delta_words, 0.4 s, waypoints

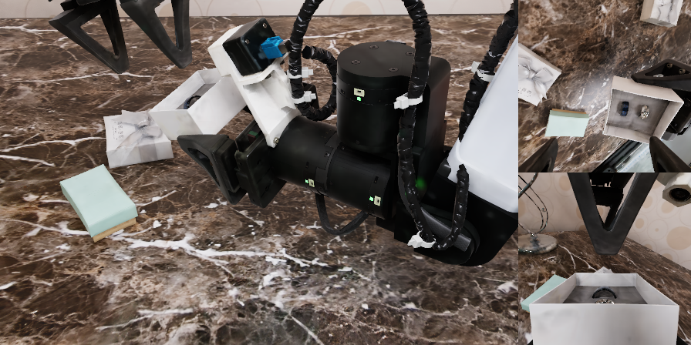R -44 287 414, -78 11 62, 59 -20 78, 70. L -106 234 444, 35 93 -11, 78 -36 -51, 85. Camera 397, 0 65 76, 100 1 0

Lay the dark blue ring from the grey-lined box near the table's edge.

R tipaway 0 close 4 L right 19 up 3 near 10 tipaway 3 cw 9 tipright 7 close 1
